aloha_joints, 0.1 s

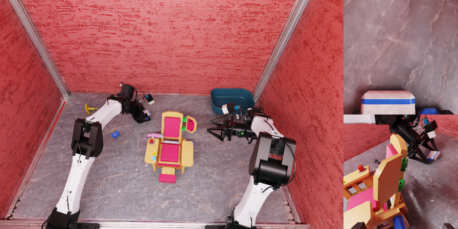R joints -16 112 80 -55 -79 -67, 393 -242 172, 28 94 -20, 88 -33 -34, 65. L joints -14 153 133 -41 27 39, 577 76 14, 32 -55 -77, -87 -49 -1, 68. Camera -117 -55 872, 63 -1 -78, 1 -100 2
[-0.247, 2.673, 2.330, -0.707, 0.475, 0.682, 0.76, -0.275, 1.959, 1.395, -0.958, -1.384, -1.164, 0.73]

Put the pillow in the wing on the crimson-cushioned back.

[-0.243, 2.666, 2.322, -0.702, 0.485, 0.682, 0.65, -0.275, 1.959, 1.395, -0.958, -1.384, -1.164, 0.75]
